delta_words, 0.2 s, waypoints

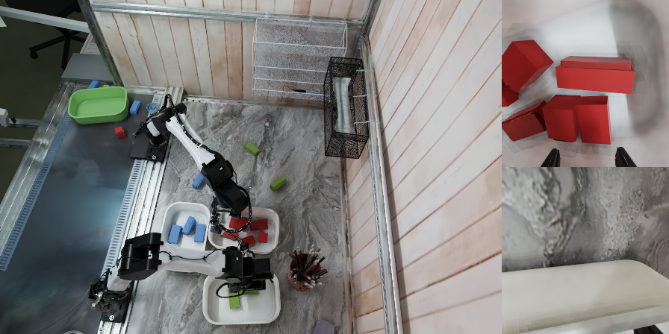R 6 1189 252, 23 97 -2, 97 -22 4, 72. L -60 1157 483, 16 97 -16, -92 21 34, 43. Camera 1233, 0 86 51, 100 0 0

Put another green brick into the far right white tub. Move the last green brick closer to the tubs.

R left 1 up 34 away 1 tipright 4 close 1 L right 1 up 31 away 3 tipnear 3 ccw 1 tipright 2 close 1
